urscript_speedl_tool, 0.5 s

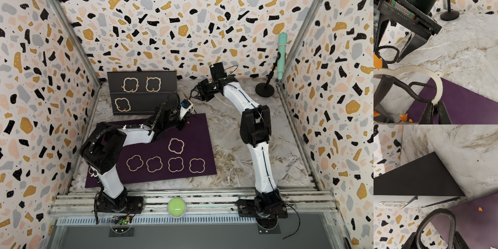R 28 776 728, -68 65 34, 40 71 -58, 39. L -6 778 593, 68 38 62, 62 15 -77, 5. Camera 928, -2 82 57, 100 2 0

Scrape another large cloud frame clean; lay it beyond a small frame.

speedl(in_tool([-0.007, -0.002, 0.000, 0.01, -0.04, -0.12]), a=5) # right
rq_move(255) # right
speedl(in_tool([0.021, -0.024, -0.002, 0.13, 0.07, 0.02]), a=5) # left
rq_move(255) # left
